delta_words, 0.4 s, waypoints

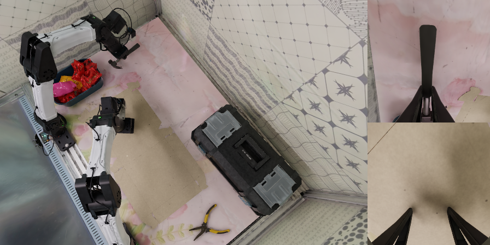R -267 920 233, 2 98 20, 100 -1 -4, 68. L -291 884 580, 12 98 12, 73 -1 -69, 17. Camera 938, 1 96 26, 100 -1 0

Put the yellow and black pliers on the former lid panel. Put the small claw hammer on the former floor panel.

R down 2 ccw 1 open 1 L up 7 away 1 tipaway 1 tipright 1 close 16
